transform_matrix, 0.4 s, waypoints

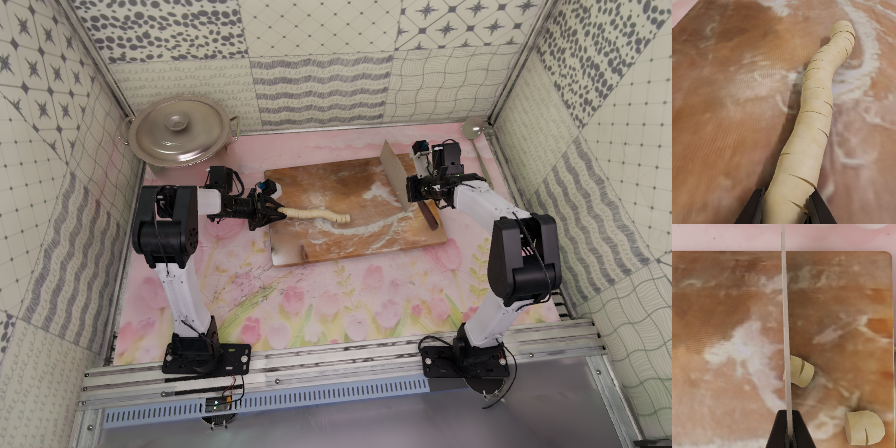R 436 -197 104, 56 30 -77, 31 -94 -14, 3. L 390 161 35, 22 -85 -48, -97 -26 0, 26. Camera -185 20 944, 51 -1 -86, 1 -100 2
right matrix: 0.765 0.312 0.564 0.436 0.162 -0.940 0.301 -0.197 0.624 -0.139 -0.769 0.104; gripper: 0.003
left matrix: 0.127 -0.966 0.223 0.390 -0.465 -0.257 -0.847 0.161 0.876 0.004 -0.482 0.035; gripper: 0.026

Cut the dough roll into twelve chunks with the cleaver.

right matrix: 0.762 0.195 0.618 0.448 0.144 -0.981 0.132 -0.234 0.632 -0.012 -0.775 0.106; gripper: 0.000
left matrix: 0.127 -0.967 0.222 0.390 -0.464 -0.256 -0.848 0.161 0.876 0.004 -0.481 0.035; gripper: 0.025
